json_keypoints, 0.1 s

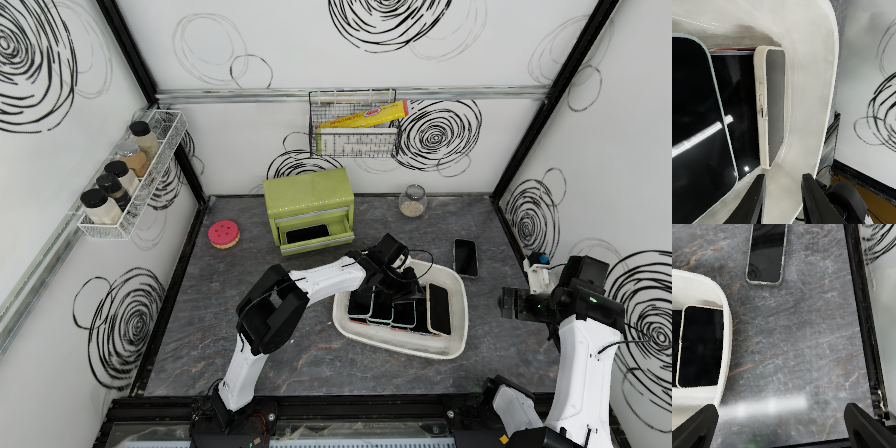R 196 -382 194, 49 -7 -87, -13 -99 0, 93. L 263 -165 109, -11 -76 -65, -9 -64 76, 24. Camera -126 64 887, 64 -1 -77, -2 -100 0
{"right": {"points": [137.9, -374.3, 299.0, 203.5, -326.1, 194.2, 188.8, -438.3, 194.5]}, "left": {"points": [275.5, -74.0, 186.8, 260.9, -179.0, 126.3, 264.9, -150.6, 92.3]}}

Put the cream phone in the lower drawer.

{"right": {"points": [138.1, -374.4, 299.0, 203.5, -325.6, 194.2, 188.8, -438.6, 194.3]}, "left": {"points": [275.0, -86.4, 176.3, 257.1, -192.2, 118.2, 261.0, -164.4, 83.5]}}
